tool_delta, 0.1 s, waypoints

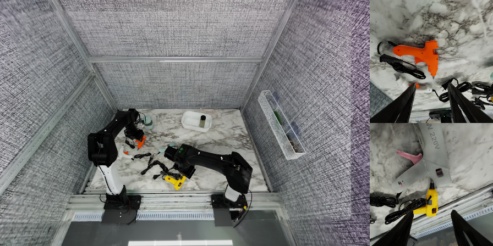R -3 797 268, 1 100 -1, 83 -2 -56, 67. L -336 796 498, -1 100 -1, 96 0 -30, 62. Camera 887, 0 78 63, 100 0 0

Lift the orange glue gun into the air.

R498499528500500500501 L499503531499499500499
